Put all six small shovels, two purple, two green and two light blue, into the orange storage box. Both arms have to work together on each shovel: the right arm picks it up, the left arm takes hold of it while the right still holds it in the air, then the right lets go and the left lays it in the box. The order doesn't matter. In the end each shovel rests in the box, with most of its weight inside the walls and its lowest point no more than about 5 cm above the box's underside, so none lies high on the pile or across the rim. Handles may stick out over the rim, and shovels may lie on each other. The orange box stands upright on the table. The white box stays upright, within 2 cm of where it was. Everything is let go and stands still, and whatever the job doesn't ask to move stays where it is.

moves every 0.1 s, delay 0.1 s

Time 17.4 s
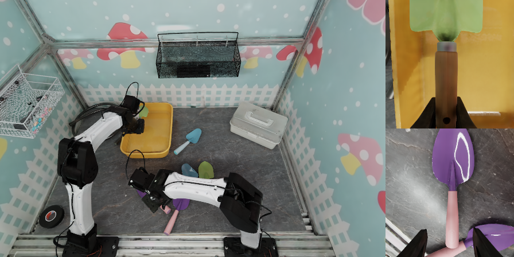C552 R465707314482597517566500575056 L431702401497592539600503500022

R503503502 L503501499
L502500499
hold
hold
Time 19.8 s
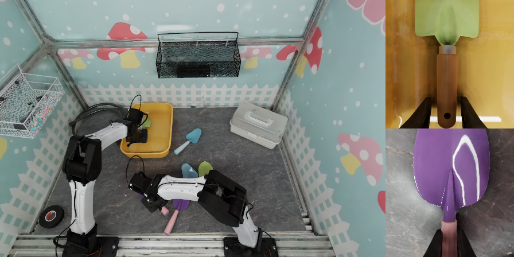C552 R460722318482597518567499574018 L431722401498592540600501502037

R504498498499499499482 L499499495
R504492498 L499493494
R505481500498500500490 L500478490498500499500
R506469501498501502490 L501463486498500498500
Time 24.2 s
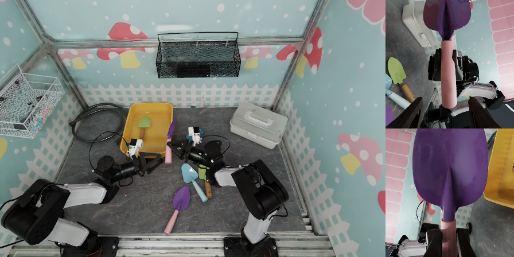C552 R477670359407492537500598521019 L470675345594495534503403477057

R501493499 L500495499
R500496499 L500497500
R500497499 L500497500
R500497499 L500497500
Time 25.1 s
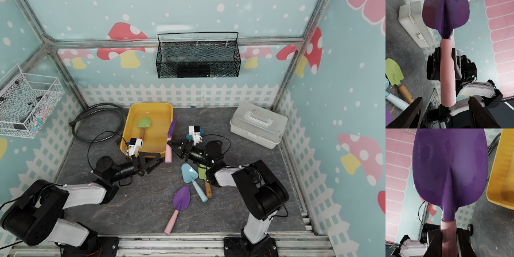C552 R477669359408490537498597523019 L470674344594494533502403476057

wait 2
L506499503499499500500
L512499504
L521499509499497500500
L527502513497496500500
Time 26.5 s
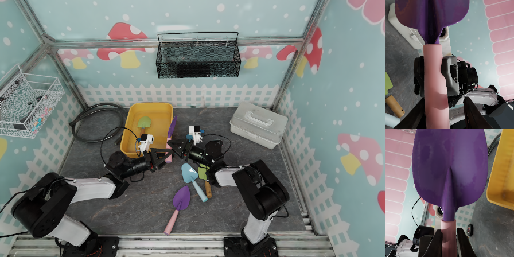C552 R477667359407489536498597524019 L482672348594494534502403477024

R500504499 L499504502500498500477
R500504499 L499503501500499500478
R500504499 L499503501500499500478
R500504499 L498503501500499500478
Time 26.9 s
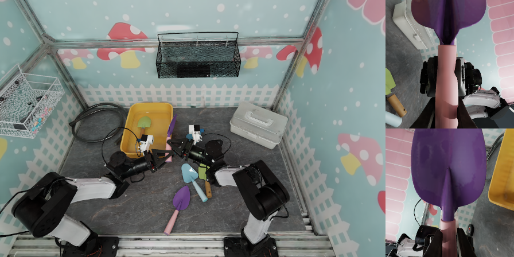C552 R477667359407489536498597524019 L482672348594494534502403477023

R500504499 L498503501
R500504499 L498503500
R500504499498500500538 L498503500
R501504499498500500538 L498503500
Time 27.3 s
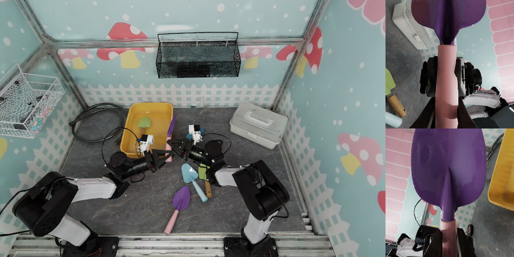C552 R477667359407489536498597524026 L481672348594494535502403477023

R504504498498500500529 L496502499
R507504497 L495500498
R514503493498500499500 L491500500500500503490
R521501490499501499500 L487501503501500506490
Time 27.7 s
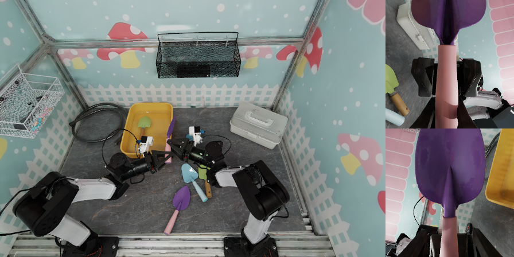C552 R478670358408491537500598522055 L480675348593496536504402479023

R519503484498502494500 L485504510500499512490
R512507480496502489500 L487506513500500516490
R503515476494503483500 L490509518498501520490
R499524474492504478500 L492510520498501522490
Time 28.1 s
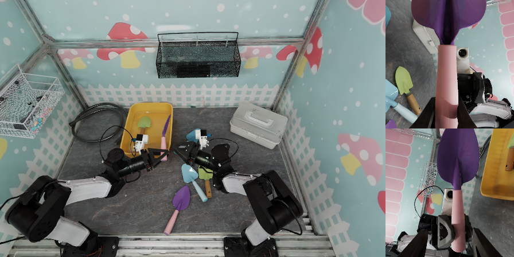C552 R484668353408498540506598520055 L475677354591508541518404480023

R496535472489505474500 L491514520497501524490
R498542473487507471500 L490516518496501525490
R500545475486508470500 L488517519495500525490
R502543476487509469500 L487519520495499526490
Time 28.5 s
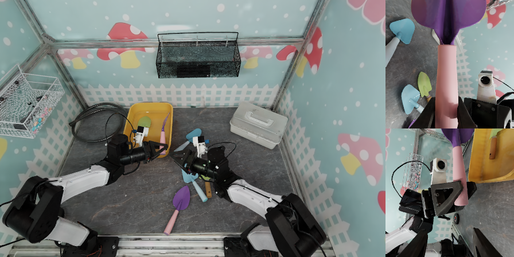C552 R481674342412521542528595511055 L473680362586529543539410481023

R503536477489509470500 L485524521494499526490
R504530478490509471500 L484527520492498527490
R505528478491509471500 L483526520492498526490
R506528477491510471500 L483522520493498526490
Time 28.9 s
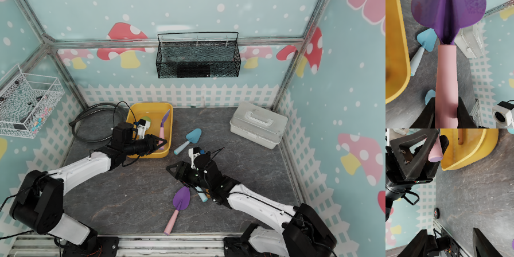C552 R480683333423549542553585499055 L469685371574550544561422486023

R507527477491510471500 L483520520494497526490
R509526477491511472500 L482520520494497526490
R509528478490512471500 L481520520494497526490
R510529477490512471500 L482519519494497526490
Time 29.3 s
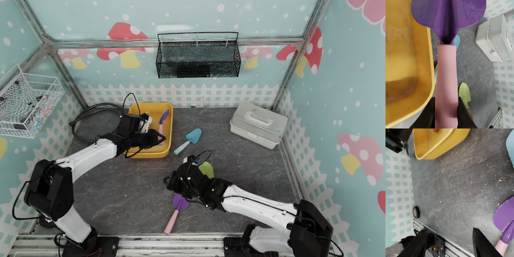C552 R478689323440570540573568490055 L466691380558568544579439491023

R510527476490512472500 L482518518494497526490
R511526476491512472500 L482517518494497525490
R512524475491512472500 L482517517493497525490
R512523475492512472500 L483517516493497525490
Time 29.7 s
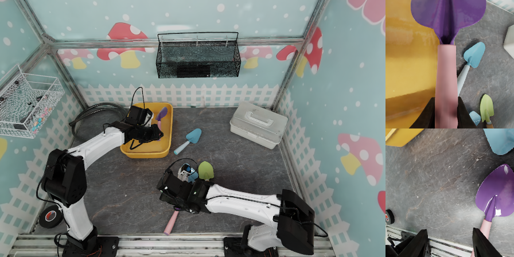C552 R477696314463586535586546479055 L461696389538581544591459495023

R513522475492511472500 L483516515493497525490
R514520476493511474500 L483514512493497524490
R515516482495509478500 L485511507494497520490
R515513485496508481500 L486509503494497517490
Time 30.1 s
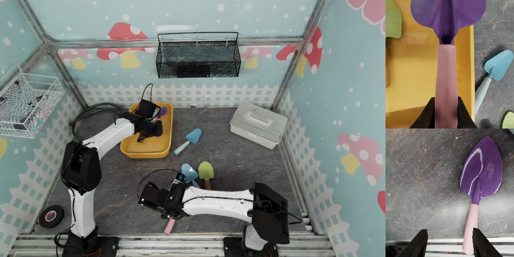C552 R476702307485594529593524471055 L458700397518588543598480499023

R514510488497507483500 L487507500494498514490
R511509489497506484500 L489505500495498512490
R511508489498505486500 L491504499495498510490
R511507490498504487500 L492503498496498509490
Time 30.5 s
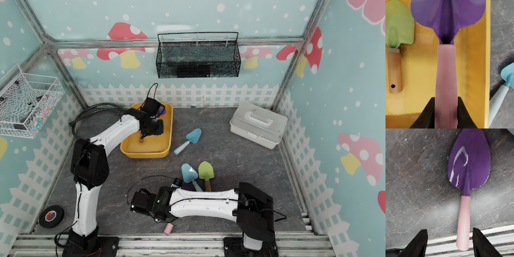C552 R477705303497596526593512466055 L456702399507591541600492501023

R511505492499503489500 L494502497496499507490
R509505493499503489500 L495502497496499507490
R509506492498503489500 L495502498496499507490
R508506492498503489500 L496501499496499506490
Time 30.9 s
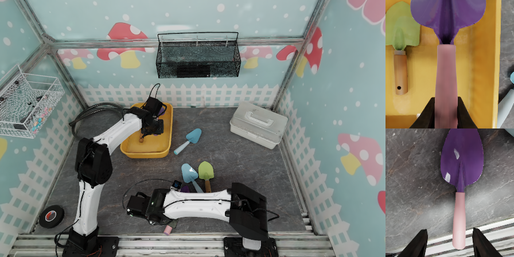C552 R477706301503597525593507464055 L455703401502591541600497502023

R509505493499502490500 L496501496496499505490
R509503494499502492500 L496500493497499503490
R509502496499502493500 L497499492497499502490
R508502497499502494500 L497499493497499502490
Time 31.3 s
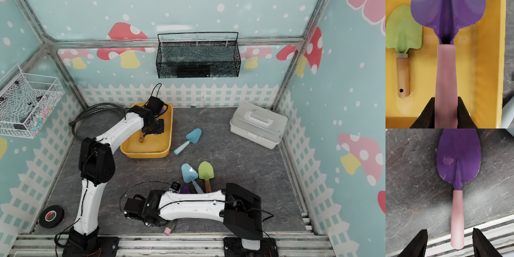C552 R477707300506597524593503463055 L454704402499592540600500502023

R507502497499501494500 L498499492497499502490
R507502497499501494500 L498498494497499501490
R507502497499501495500 L500497496
R505501498500501497500 L500497499
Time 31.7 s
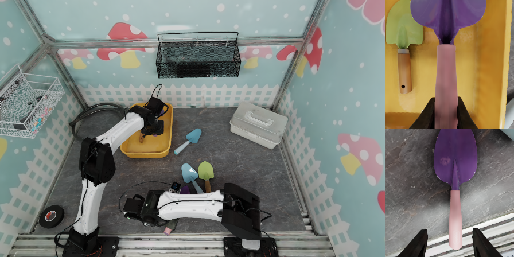C552 R478707300510597523593500462055 L454704400497593537600502502023

R503500498
hold
hold
hold
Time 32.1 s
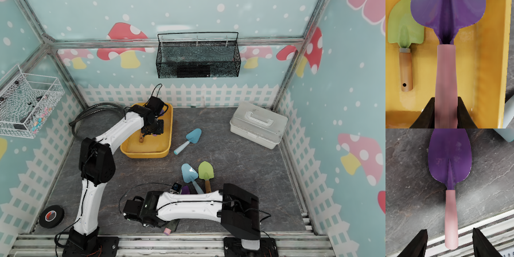C552 R479707299511597523592498461055 L454703400497593537600502502023

hold
R500505503 L501507501
R501510504500499500500 L501514501501501500490
R503520507 L502527502502501501490
R505530510500498500500 L502537501
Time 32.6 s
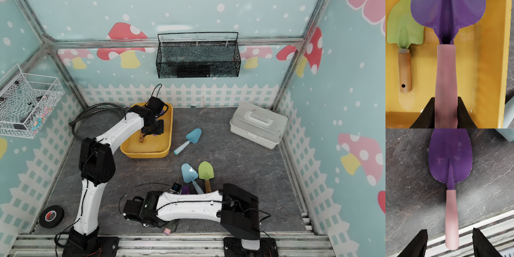C552 R479708299511597523592499462055 L454706400497593537600502503023

R506536511500497500500 L502538502
R503536513 L503537505504501501490
R499530513501498502485 L502534506504501500490
R497525511501498503485 L501531505503501500490
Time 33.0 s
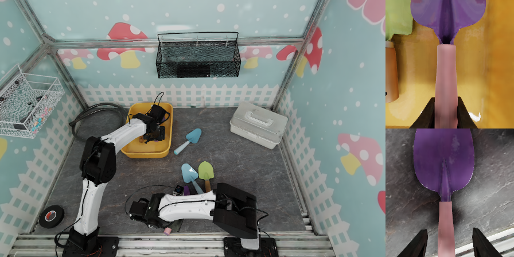C552 R482719301513596523593496462049 L454718399496593537600503502023

R497516509501498503492 L501519505
R499510507 L501510505
R499505506 L500505504
R501505505 L499505502
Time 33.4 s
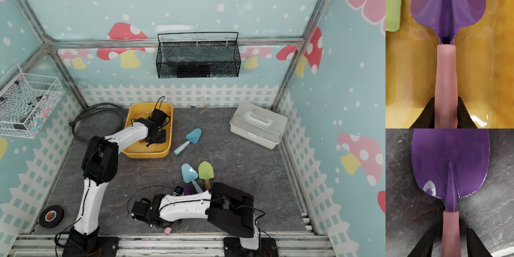C552 R480721302510597523593499463041 L454721400497592539600502502023

R503504504500499500460 L499506500500501501516
R504504504500499499460 L498507499500501501516
R503502503500499499480 L498507499500501501514
R503501502500499499480 L498507497
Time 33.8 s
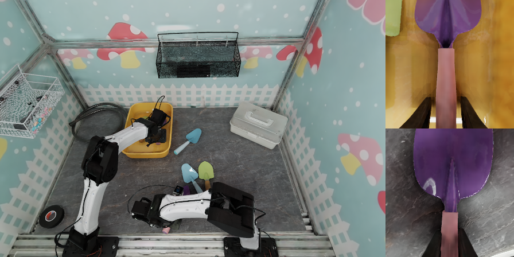C552 R480722303510597523593499464020 L455722401498591540600502502037

R502496502500500500480 L498499496
R502492502 L499491496
R502480504500500501490 L500476491499500500500
R501469506501500503490 L501460486498500498500
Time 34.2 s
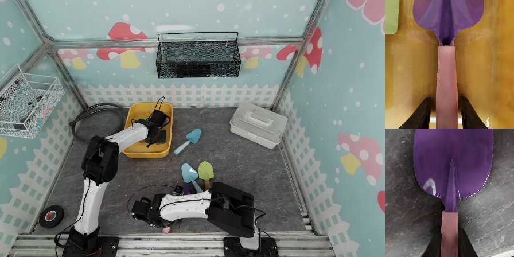C552 R481722303511597523593498464020 L454722401497592540600502501037

R499462514501500510490 L503452478497499492500
R496459520502500517490 L507445475499498484500
R495463527503500522490 L511447471499498476520
R495471528503499525490 L513457467497497472520
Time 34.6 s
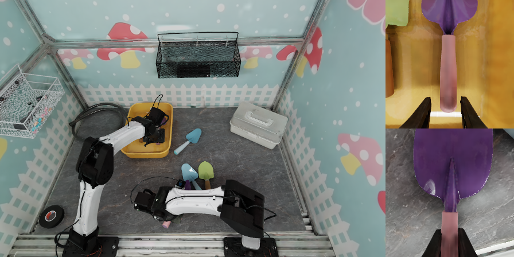C552 R482712309500597525592509462020 L455712393504593537600495502046

R492477528503498526490 L515465468496497470511
R487476530504498528490 L515468471496496468500
R481473531505497531490 L517466471497497467500
R479470532506497532490 L519461473499497466500
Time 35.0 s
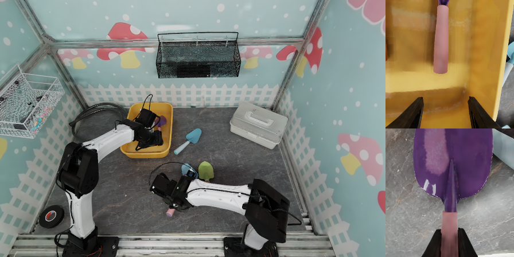C552 R484708318481595526587529460021 L456708383525592532596472507057

R479468532506496533490 L520458473499497465500
R477465532507496533490 L521457474499497465500
R477464532508496534490 L520458474499497465500
R476462532508495534490 L520458474499498465500
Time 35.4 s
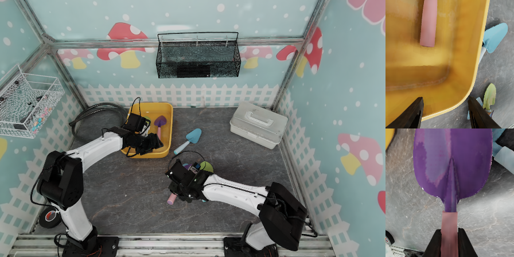C552 R483704327459586529576550458021 L459702373548582531584447513057

R477460533509495535490 L519458473499498465500
R476456534510495535490 L519457473499499465500
R477454533511495536490 L519456473499499464500
R477450533512495536490 L518454474499499464500
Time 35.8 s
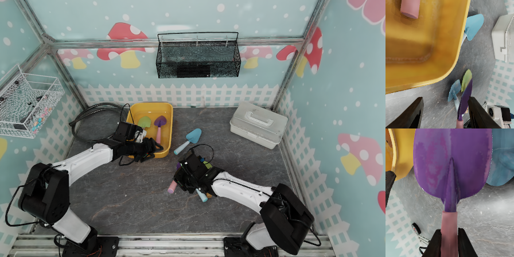C552 R482700338440573532560568458021 L462697363567567530565426520057

R478450533512495536490 L518453474499499464500
R479450534512496536490 L517452474500499465500
R480452533511496536490 L517451473501499465500
R482452532511496536490 L516450472501500465500
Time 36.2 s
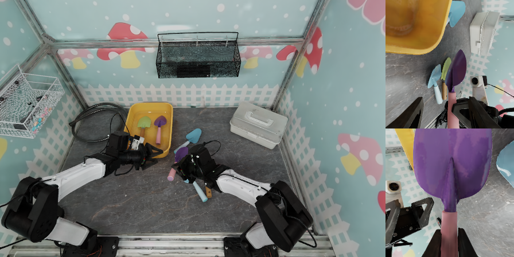C552 R480694348423553537538583460021 L465691355582548532540412527057

R484451526511496532490 L515452477502501469500
R486452520512496528490 L514454481503502474500
R488454513512496523490 L511458486504503478500
R490459510511496520490 L509463487504503482500
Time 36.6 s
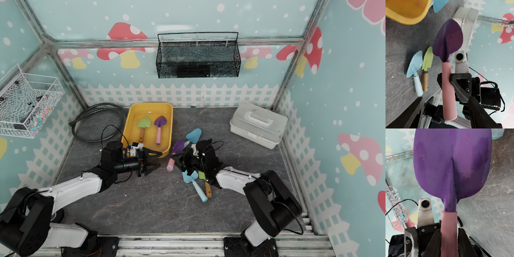C552 R478689356414534539519591463021 L468686349589529535518406530057

R493464508510496517490 L507468487504503485500
R495469506509497514490 L506471488504503488500
R495470505509497513490 L505473487504503489500
R496471504509497512490 L504474487504503489500
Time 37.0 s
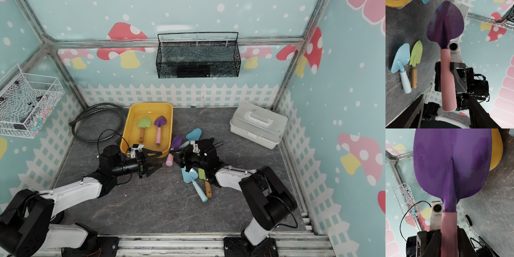C552 R477686358412525539511593464021 L469682347591520536509405531057

R496473504509497512490 L504477487503503490500
R497474503508497510490 L503478490504503491500
R497475501508497508490 L503479492504503493500
R498476499508497507490 L502481494505503495500
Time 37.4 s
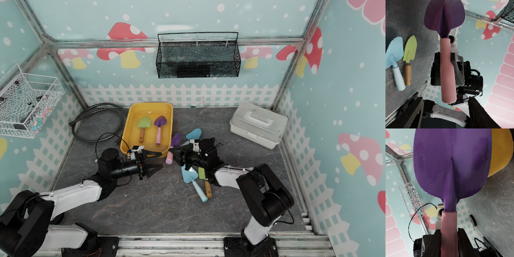C552 R477685360411521539507593465021 L470680346592515536504405531057

R498476500508497507490 L502483493504503496500
R498477500508498506490 L502485493504503496500
R498477500508498506490 L502485493504503497500
R497479499508498505490 L502487494503503497500
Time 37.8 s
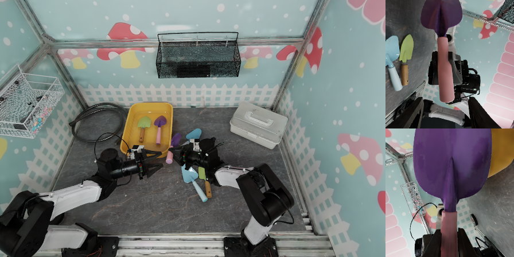C552 R477683360410519539505594466021 L470678345593513536502404529057

R498482500507498505490 L501492495502503498500
R499486500505499504490 L501497497
R500490500503500502490
R500495500
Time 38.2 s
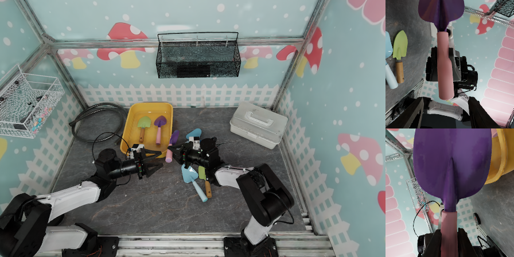C552 R476680360409514538502596471020 L470676344594510533501404527057

R500497500
R500497500
R500497500
hold
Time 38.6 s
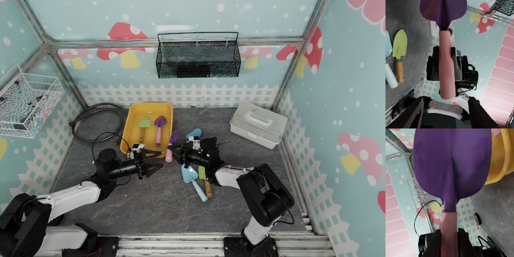C552 R476679359409513538502596471020 L471676344594510533501404527057

hold
R500502501
R500502500
R500502500
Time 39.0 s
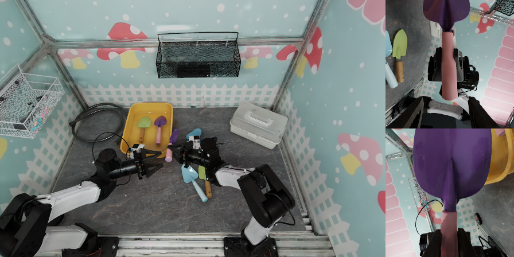C552 R476679359409513538502596472020 L471676344594510533501404527057

R499502500
hold
hold
hold
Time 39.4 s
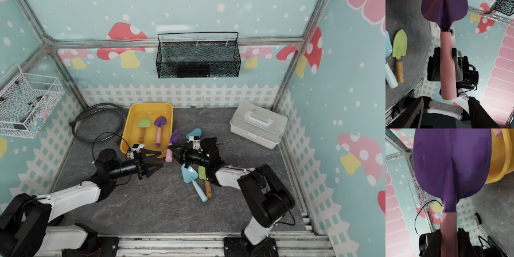C552 R476679359409514538502596471020 L471676344594510533501404527057

hold
L505501504
L509502508499499501500
L519502514
L526497519
L526494519502498499487
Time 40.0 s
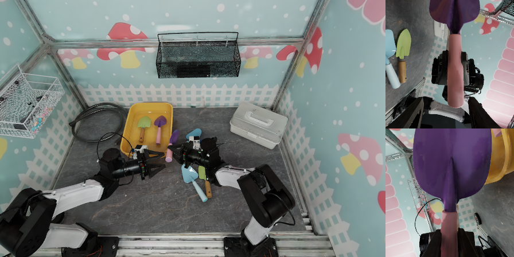C552 R477679359409514539502596471020 L475679346594513531503405531057

L522492518502497499487
L513491513502497498492
L507492509502497499500
L502493507502497499500
